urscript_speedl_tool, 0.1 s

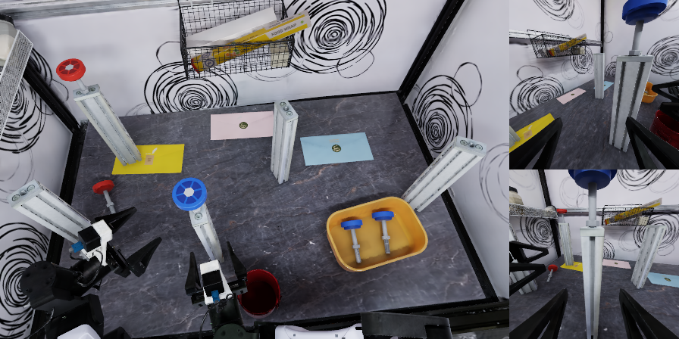R -97 633 169, -29 -3 96, 96 0 29, 69. L -243 627 223, 72 -2 70, 70 3 -72, 89. Camera 865, -1 87 50, 100 1 0

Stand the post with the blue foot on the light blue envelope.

speedl(in_tool([0.006, -0.004, 0.033, 0.00, 0.00, 0.00]), a=5) # right
rq_move(65) # right
speedl(in_tool([0.000, 0.000, 0.000, 0.00, 0.00, 0.00]), a=5) # left
rq_move(9) # left
